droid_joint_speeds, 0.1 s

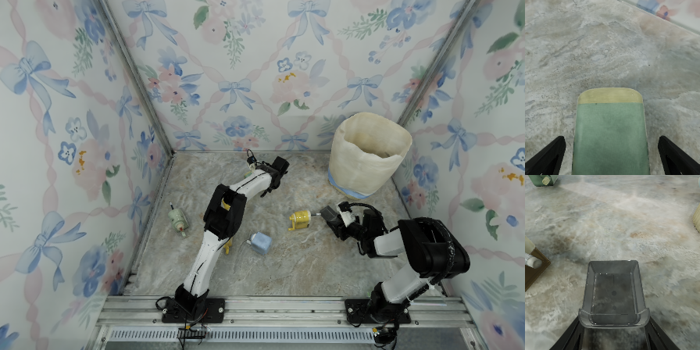R joints 0 96 18 41 -29 -19, 332 -225 20, 70 48 -53, 56 -83 -2, 53. L joints -32 137 113 -45 -42 -60, 509 116 61, 57 42 -71, 58 -81 -2, 84. Camera -123 75 882, 63 0 -78, 0 -100 0

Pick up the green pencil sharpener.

[0.00, 0.00, 0.00, 0.00, 0.00, 0.00, 0.58, 0.01, 0.03, 0.09, -0.06, 0.00, 0.01, 0.53]
